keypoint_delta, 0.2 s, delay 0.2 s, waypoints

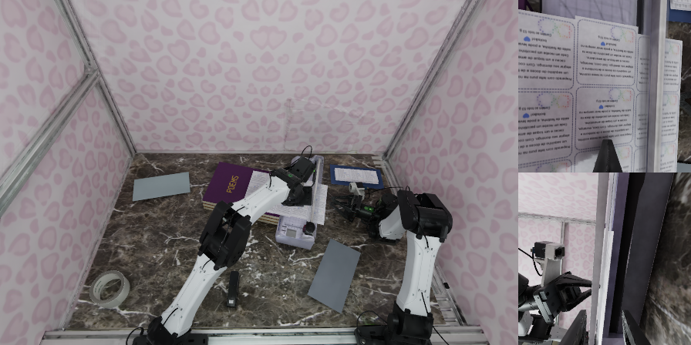R 303 824 566, -92 3 39, 7 99 8, 33. L 179 812 556, 35 88 32, 93 -29 -22, 0. Camera 889, 2 76 65, 100 -3 0

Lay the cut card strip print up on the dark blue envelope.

R470508509502500505495491493 L491521490495506492494505492
